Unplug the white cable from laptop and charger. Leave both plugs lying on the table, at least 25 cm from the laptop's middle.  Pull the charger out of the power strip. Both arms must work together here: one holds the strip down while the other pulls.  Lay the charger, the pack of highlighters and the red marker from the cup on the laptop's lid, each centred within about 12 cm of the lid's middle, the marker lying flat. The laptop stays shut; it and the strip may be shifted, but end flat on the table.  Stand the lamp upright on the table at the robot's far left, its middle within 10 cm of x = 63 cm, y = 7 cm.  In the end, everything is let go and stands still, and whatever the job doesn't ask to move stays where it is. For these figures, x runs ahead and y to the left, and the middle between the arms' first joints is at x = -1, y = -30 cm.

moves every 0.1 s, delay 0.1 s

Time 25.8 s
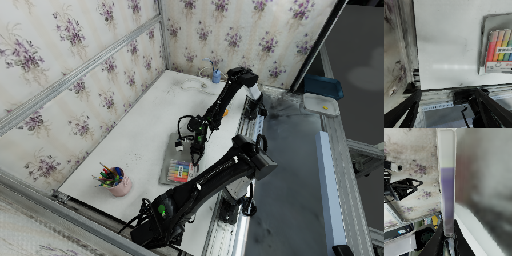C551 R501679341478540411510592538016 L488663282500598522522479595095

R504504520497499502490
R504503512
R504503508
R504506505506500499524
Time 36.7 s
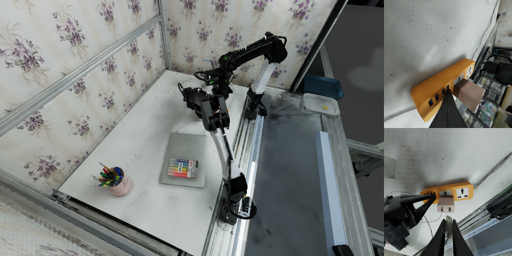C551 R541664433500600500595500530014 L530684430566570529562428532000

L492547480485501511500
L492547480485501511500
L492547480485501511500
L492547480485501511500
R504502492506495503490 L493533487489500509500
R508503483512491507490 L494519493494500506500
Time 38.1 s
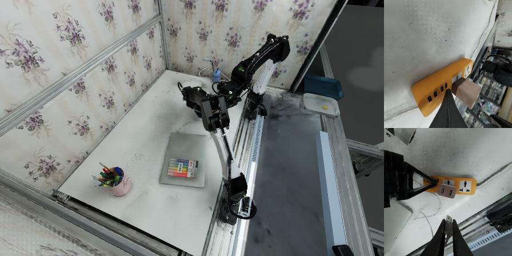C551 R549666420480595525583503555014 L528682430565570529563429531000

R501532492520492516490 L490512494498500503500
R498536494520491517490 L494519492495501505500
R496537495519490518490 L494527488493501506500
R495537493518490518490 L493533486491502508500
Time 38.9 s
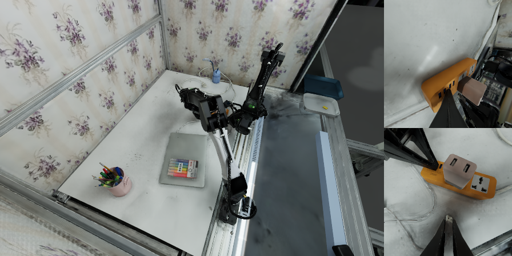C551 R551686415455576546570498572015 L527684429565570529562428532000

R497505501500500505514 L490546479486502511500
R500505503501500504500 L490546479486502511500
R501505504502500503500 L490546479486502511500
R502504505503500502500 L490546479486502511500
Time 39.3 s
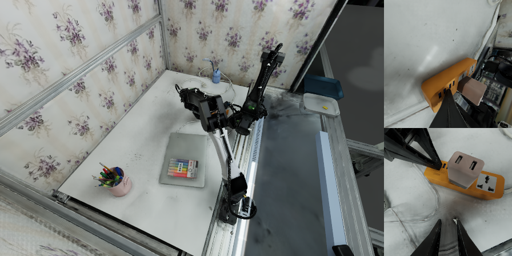C551 R550686414453576545570501572029 L527684429565570529562428532000

R503494502498504499531 L490546479486502511500
R503485499494506496531 L490546479486502511500
R504478497491508494516 L490546479486502511500
R504480496491506494500 L490546479486502511500
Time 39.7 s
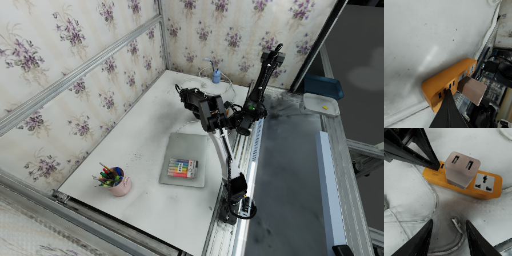C551 R550684414454577544572503570059 L527684429565570529562428532000

R505483498493506494500 L490546479486502511500
R508487501495506492500 L490546479486502511500
R507486500494506492500 L490546479486502511500
R506485499493506494500 L490546479486502511500
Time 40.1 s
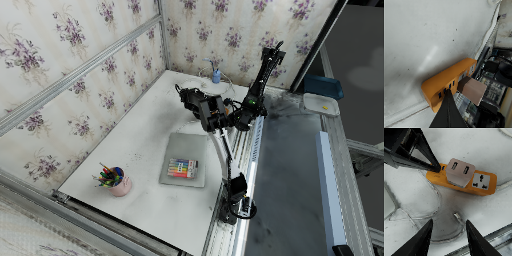C551 R550680413459581542575504566059 L527684429565570529562428532000

R506485499493505494500 L490546479486502511500
R506487499494505494500 L490546479486502511500
R506487498494505494500 L490546479486502511500
R505488499495504495500 L490546479486502511500
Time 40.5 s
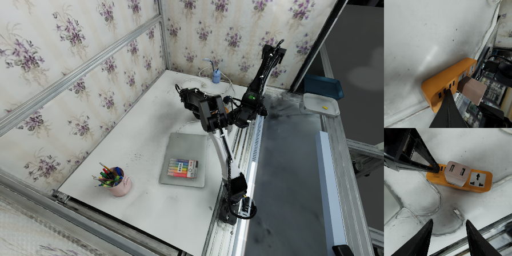C551 R551677413463584539577505563059 L527684429565570529562428532000

R505491499496503496500 L490546479486502511500
R504493500496502496500 L490546479486502511500
R504494500497502497500 L490546479486502511500
R503494500497502497500 L490546479486502511500
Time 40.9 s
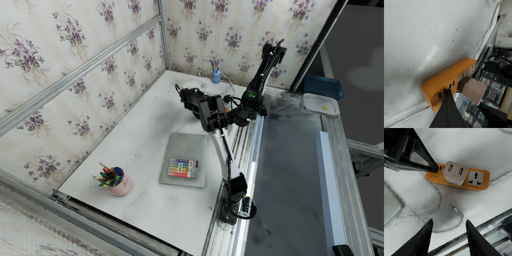C551 R551676413465585539578504562059 L527684429565570529562428532000

R503494499497502498500 L490546479486502511500
R502495499497501498500 L490546479486502511500
R502497499 L490546479486502511500
L490546479486502511500
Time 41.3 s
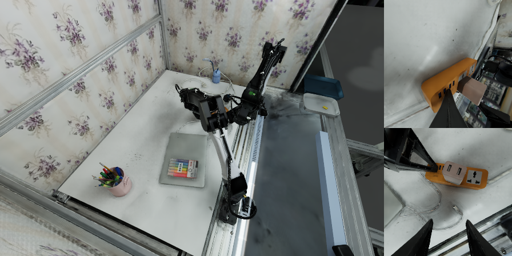C551 R552675412467587537579505561059 L527684429565570529562428532000

L490546479486502511500
L490546479486502511500
L490546479486501511500
L490546479486502511500
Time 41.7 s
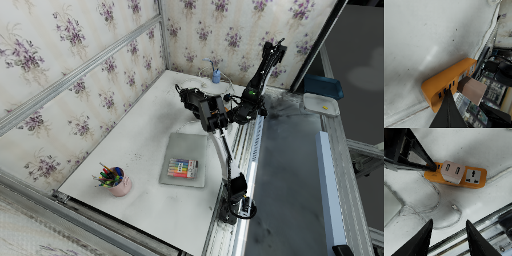C551 R552675412467587537579504561059 L527684429566570529562428532000

R494492507495503497500 L490546479486502511500
R489485515490505493500 L490546479486502511500
R485478521485507489500 L490546479486502511500
R486476521484505487500 L490546479486502511500
R488485521484502485500 L490546479486502511500
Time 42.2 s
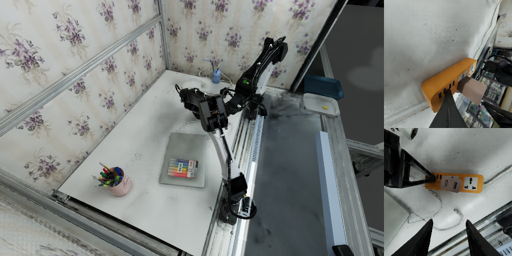C551 R546668419477593528587507549059 L527684429566570529562428532000

R489494521483501484500 L490546479486501511500
R489508523483500484500 L490546479486501511500
R487516523482500486500 L490546479486502511500
R490516512486497490500 L490546479486502511500
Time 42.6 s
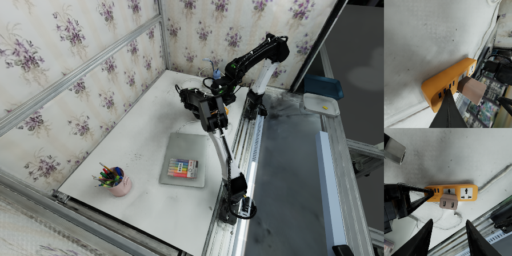C551 R542667431493599514592501539059 L527684429566569529562428532000

R491522501490494494500 L489546479486502511500
R493527494494493498500 L490546479486502511500
R494532493496494500500 L490546479485502511500
R496536495497496500500 L490546479485501511500
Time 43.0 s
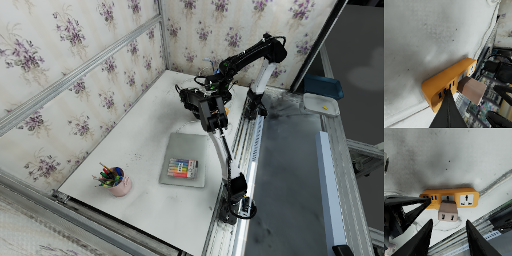C551 R541673433499600507591499541059 L527684429566569529562428532000

R495530496498497501500 L490546479485501511500
R493524496498498502500 L490546479486501511500
R493516496498498502460 L490546479485501511500
R494512497499499502460 L490546479485501511500
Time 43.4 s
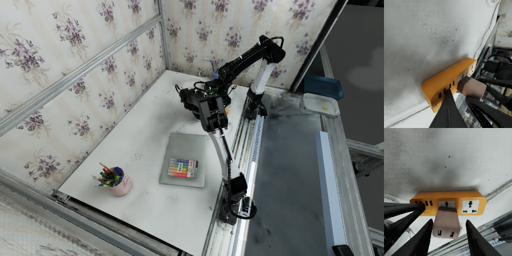C551 R540679432498600505591500542042 L527684429566569529562428532000

R497510498499499501460 L490546479485501512500
R498510498500499500460 L490546479485501512500
R498510498499499500460 L489546479485501511500
R498503498 L489546479485501511500
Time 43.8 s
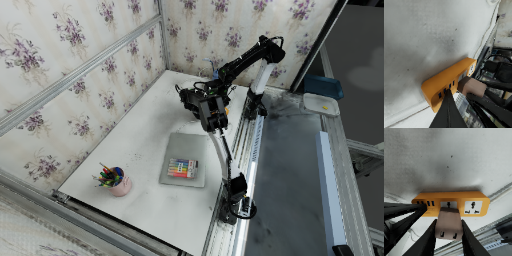C551 R540679432498600505590500543041 L527684429566569529562428532000

R498496498 L489546479485501512500
R499488499 L489546479485501512500
R498481498 L489546479485501511500
R498467498 L489546479485501511500
R498454498 L489546479485501512500
R497458498 L488547478485501512500
R495467498499499504490 L488546479485501512500
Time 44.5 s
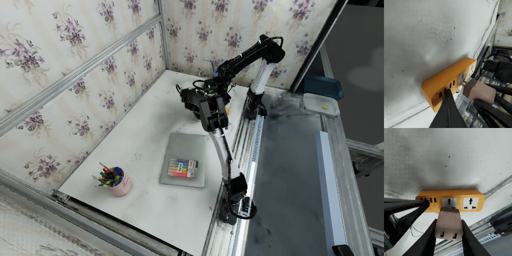C551 R538670431497600505590501543042 L528684429566569529562428531000

R506486502 L487546479485501512500
R509495503501499497490 L488546479485501512500
R506495502 L487546479485501512500
R504495501 L487545479486501512500
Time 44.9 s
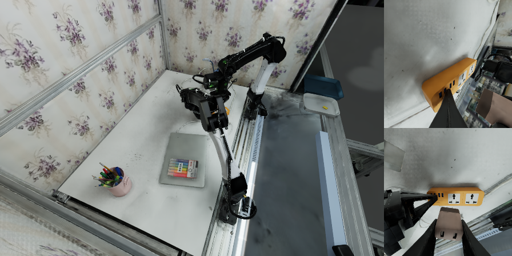C551 R539668431497600505590500543042 L528684429566569529562428531000

R503495501 L487546479486501512500
R501495500 L487546479485501512500
R499495500 L487546479485501512500
R498497499 L487546479485501512500
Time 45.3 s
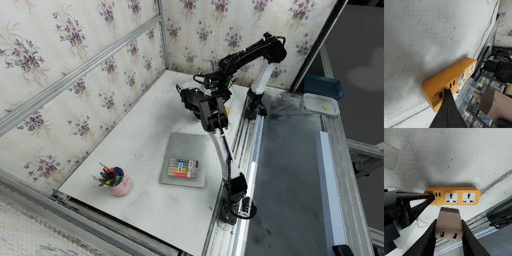C551 R540667432499600505590499543042 L528684429566569529562428531000

R498498499 L487546479486501512500
L487546479485501512500
L487546479485501512500
L489532485490501510500
L489518492494500507500
L491503496498500505500
L492489500501500503500
L487482498501500503500
L482476496501500504500
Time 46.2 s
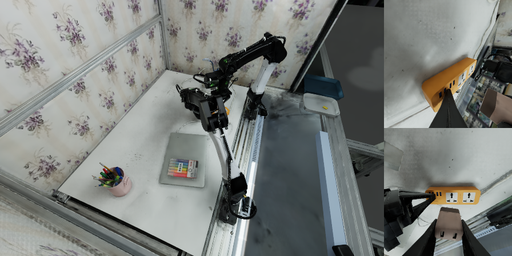C551 R540667432498600505590500544042 L528683429567569528562428532000

R494499495503497504490 L471467486500497504500
R490498490505493508490 L463463476499494504500
R479496479511486517490 L457469458497487506500
R469494470515480524490 L454472447496481508500
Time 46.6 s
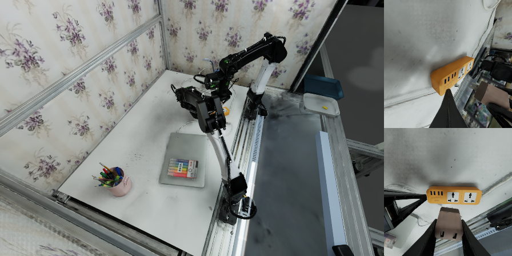C551 R538666429493599508587502550042 L519679424565570531559429538000

R461494464518476529490 L453478441496477510500
R455495464519476532490 L449483448498475512500
R450500462520476533490 L447490450497474513500
R447506460522476533490 L447494450496473513500
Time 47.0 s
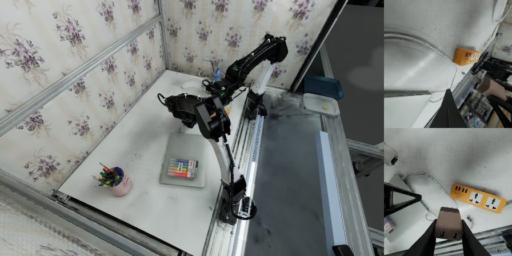C551 R529663415461591516566515573042 L507676403554575539549434557000

R445514456522476533490 L447494449496473513500
R442514451522475534490 L447493448495473513500
R440513447520475535490 L448493449495474512500
R439511444519475535490 L450493449494475512500
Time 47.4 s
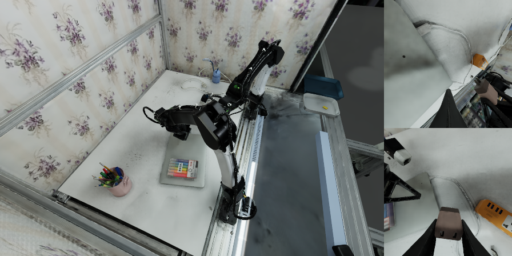C551 R515669400434573519539512591042 L493676385537580547534441574000

R441508444518475535490 L454494451494477511500
R444505444517476535490 L457494452494478511500
R458504457512482528490 L460494456494480510500
R470504468507487522490 L463494457494481510500
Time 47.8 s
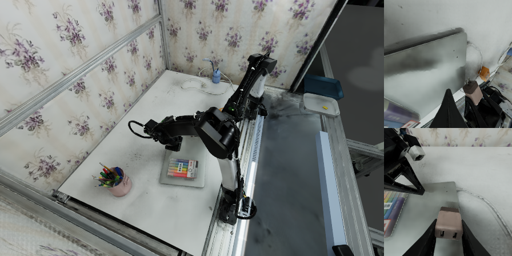C551 R500677384414550510512501599041 L482677369521584549518447583000

R483504482502493516490 L468495465494484509500
R491508490500497511490 L474496471494486509500
R497512496500499507490 L481498483496491508500
R499513498500500505490 L486500491497495507500
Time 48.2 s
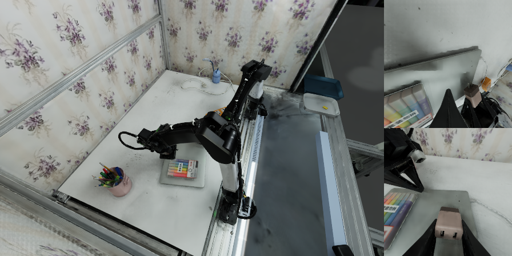C551 R496678380409541505506499600041 L475679361512587548507451587000

R501512499499500504490 L489500496498497507500
R502511500499500503490 L490500498498498506500
R503511500 L492502498498498505500
R503511501 L493501499498498505500
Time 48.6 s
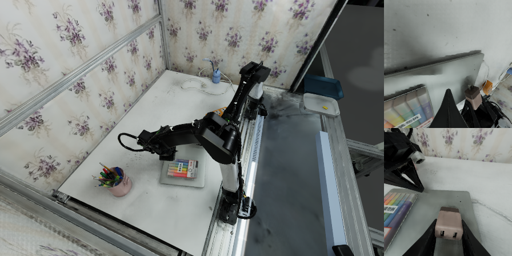C551 R495679380408539505505500600041 L474680361509587548507451587000

R503512501 L494502499498499504500
R503513501 L494501498497499504500
R503512501 L494500498497499504500
R503512501 L494500497497499503500
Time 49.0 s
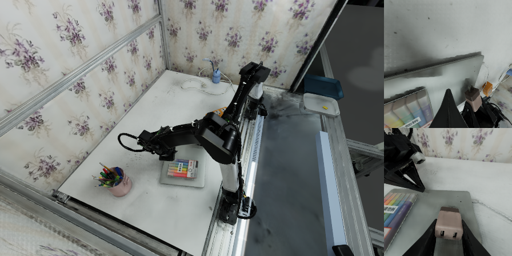C551 R495679379408539505505500600041 L473681361508587548507451587000

R503511501500500501525 L495500497497499503500
R503511501500500501525 L495500497497499503500
R503509501501500501523 L495500497497499503500
R502505500 L496500498498500502500
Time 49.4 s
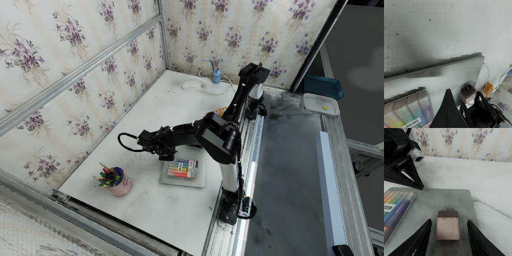C551 R496682380408539505506500600065 L473681361507588547506452588000

L497499499
L498498500
R504493500 L498498500
R508487500 L498498501
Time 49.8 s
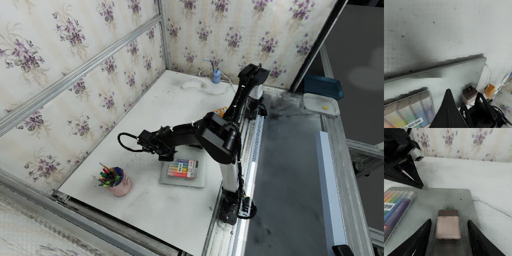C551 R496682380407537505506500600065 L472681360506589546507454588000

R515474500 L499498501
R519459499 L499498501
R517456500 L499498501
R513463501497502500500 L499498501
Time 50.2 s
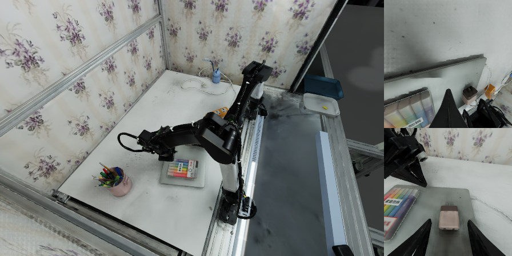C551 R501673378407537503504499600065 L472681360506589546507454588000

R509483505
R505494506500502498500
R503495504
R502493503
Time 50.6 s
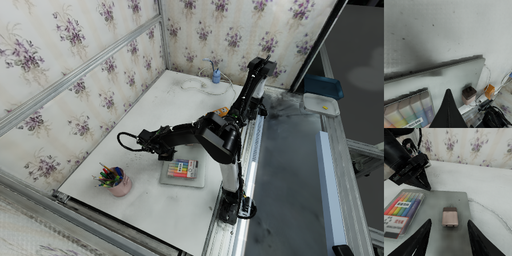C551 R502671378407537505505499600065 L472681360505589546507454588000

R502493503
R502493503
R501492502
R501493501
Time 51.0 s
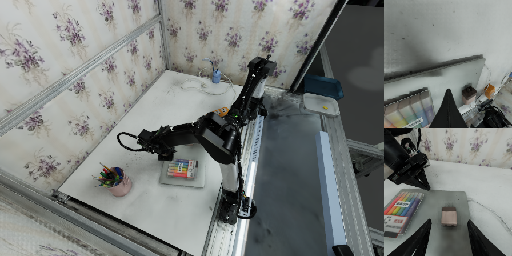C551 R503670379407538505505499600065 L472681360505589546507454588000

R500496501
hold
hold
hold
